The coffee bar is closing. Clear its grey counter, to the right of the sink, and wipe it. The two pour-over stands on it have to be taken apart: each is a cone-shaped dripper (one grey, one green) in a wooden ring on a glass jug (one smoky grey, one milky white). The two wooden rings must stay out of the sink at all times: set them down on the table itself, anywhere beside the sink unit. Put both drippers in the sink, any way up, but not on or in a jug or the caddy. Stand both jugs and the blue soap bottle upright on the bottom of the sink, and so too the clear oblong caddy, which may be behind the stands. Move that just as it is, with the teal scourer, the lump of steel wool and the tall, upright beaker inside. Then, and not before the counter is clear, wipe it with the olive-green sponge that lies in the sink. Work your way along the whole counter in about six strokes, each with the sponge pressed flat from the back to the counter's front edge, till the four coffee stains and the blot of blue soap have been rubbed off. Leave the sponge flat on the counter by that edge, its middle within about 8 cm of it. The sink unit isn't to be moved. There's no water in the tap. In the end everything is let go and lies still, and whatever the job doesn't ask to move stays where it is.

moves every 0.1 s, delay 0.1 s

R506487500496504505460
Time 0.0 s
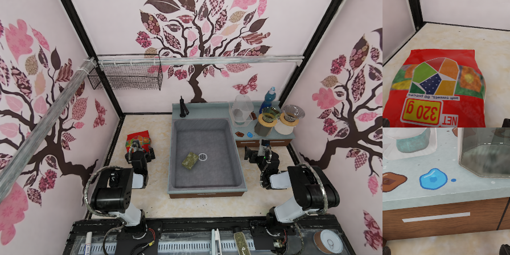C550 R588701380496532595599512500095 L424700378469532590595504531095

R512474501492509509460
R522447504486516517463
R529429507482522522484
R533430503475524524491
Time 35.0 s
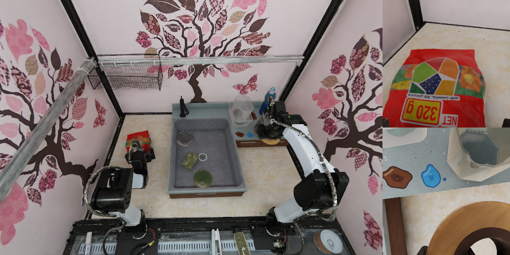C550 R590674373505590543600499491031 L424700378469532590595504531095

R497555467507500500490
R497558475508500500490
R497560481508500500490
R498560491508500500490
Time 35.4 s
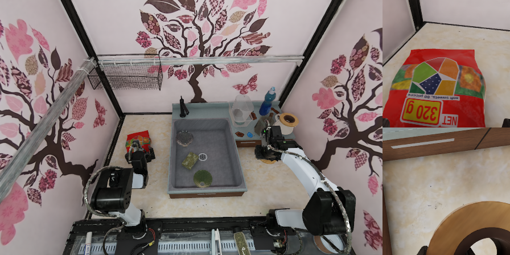C550 R589696359505591542600499491031 L424700378469532590595504531095

R498560499509500500490
R498546506509500501490
R498535511509500501490
R498524513508500501490
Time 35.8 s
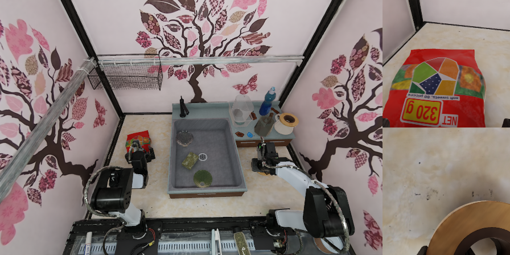C550 R589714356505590543600499490031 L424700378469532590595504531095

R498520510507500500490
R499514505505499500490
R499509501503499500490
R499505500
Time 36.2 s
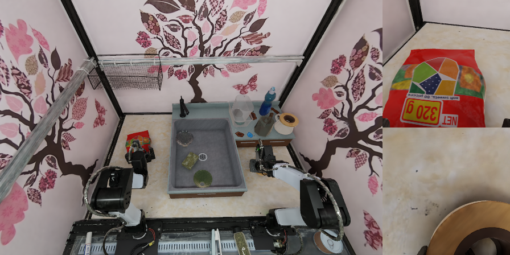C550 R589717359505588548600500490031 L424700378469532590595504531095

R499506497
R499507495
R499508495
R499507495
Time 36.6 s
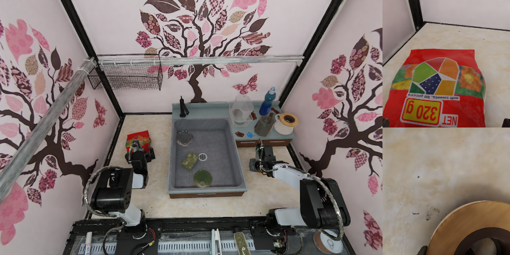C550 R589717360505587550600500490031 L424700378469532590595504531095

R499505495
R499506494
R499506494
R499506493497500501490
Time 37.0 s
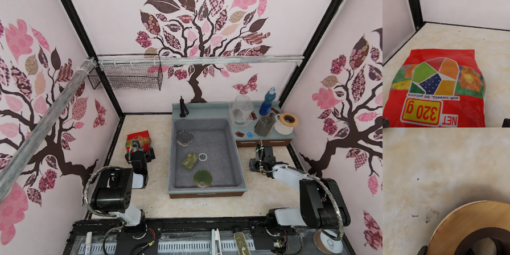C550 R589717360506586551600499490031 L424700378469532590595504531095

R499506493497500501490
R499505493497500501490
R499505493497500500519
R499505493497500500519
R500505493497500500518
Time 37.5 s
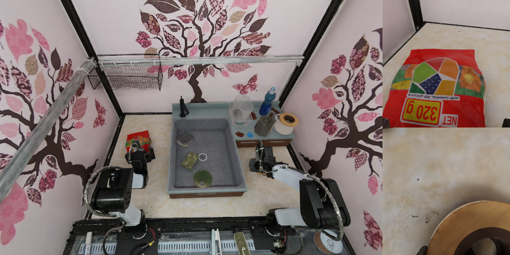C550 R589718359505586550600500491048 L424700378469532590595504531095

R500501498
hold
R500498502
R500498502
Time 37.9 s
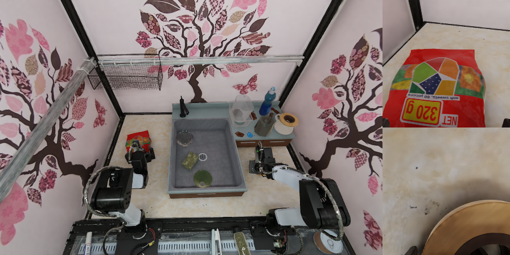C550 R589719358505587549600499491049 L424700378469532590595504531095

R499486496
R499474490
R504456491502503500500
R509440498504505500500
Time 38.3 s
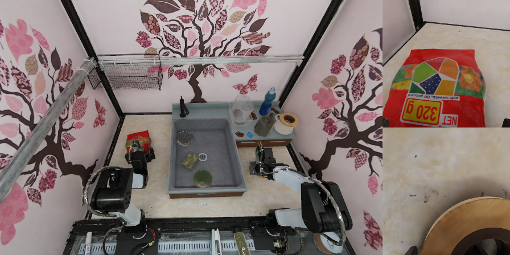C550 R589716354505588547600499491049 L424700378469532590595504531095

R521429514505511499500
R533426523505516498500
R542427530504520497500
R545431533503521497500
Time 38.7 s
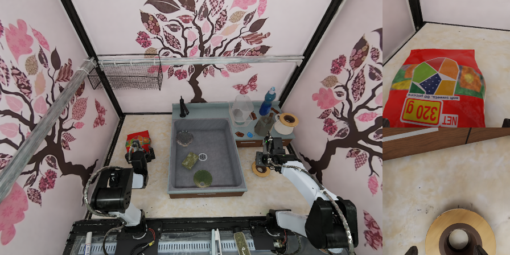C550 R596692362511585552598501479049 L424700378469532590595504531095

R543438539502518497500
R542442544502516497500
R541447552502515497500
R541450558503514497500
